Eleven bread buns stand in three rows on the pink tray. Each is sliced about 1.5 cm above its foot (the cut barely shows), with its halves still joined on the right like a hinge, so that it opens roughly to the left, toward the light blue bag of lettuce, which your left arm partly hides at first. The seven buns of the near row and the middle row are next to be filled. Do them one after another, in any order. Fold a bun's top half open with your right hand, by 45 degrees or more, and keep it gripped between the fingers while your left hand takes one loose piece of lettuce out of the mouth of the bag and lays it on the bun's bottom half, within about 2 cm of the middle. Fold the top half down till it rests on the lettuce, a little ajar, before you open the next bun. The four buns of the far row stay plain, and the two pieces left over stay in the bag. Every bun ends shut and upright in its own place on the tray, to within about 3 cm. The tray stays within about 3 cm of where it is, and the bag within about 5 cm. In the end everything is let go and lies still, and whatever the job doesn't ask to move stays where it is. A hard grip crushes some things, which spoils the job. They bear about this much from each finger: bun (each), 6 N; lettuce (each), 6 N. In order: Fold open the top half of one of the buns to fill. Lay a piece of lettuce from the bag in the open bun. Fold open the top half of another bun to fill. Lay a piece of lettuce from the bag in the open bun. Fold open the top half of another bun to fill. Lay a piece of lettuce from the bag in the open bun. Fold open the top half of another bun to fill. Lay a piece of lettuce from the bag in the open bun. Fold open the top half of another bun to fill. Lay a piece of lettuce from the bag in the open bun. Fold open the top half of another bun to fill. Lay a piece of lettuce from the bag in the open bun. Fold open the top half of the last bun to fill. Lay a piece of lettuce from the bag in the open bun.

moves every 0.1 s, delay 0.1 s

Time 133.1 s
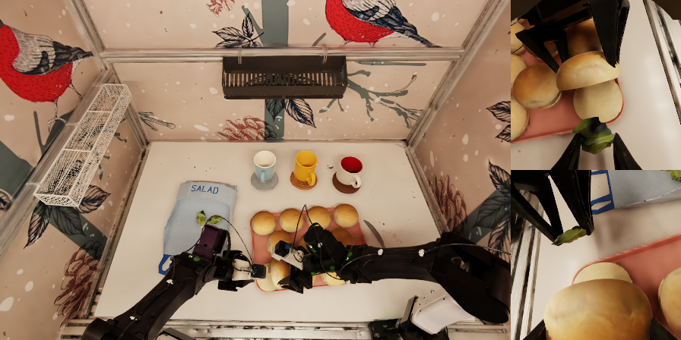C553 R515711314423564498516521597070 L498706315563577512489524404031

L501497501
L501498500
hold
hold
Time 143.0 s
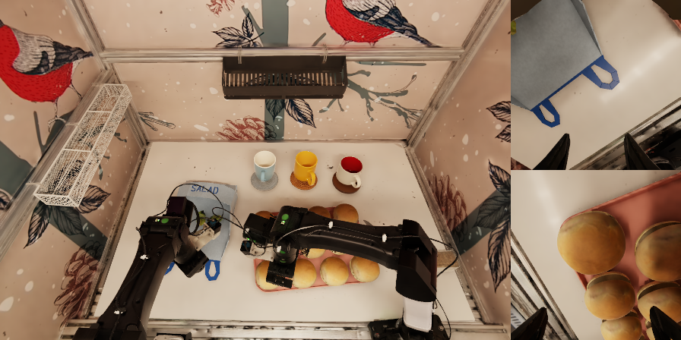C553 R519700315504600498525501597093 L456696319504600505572501431052

done
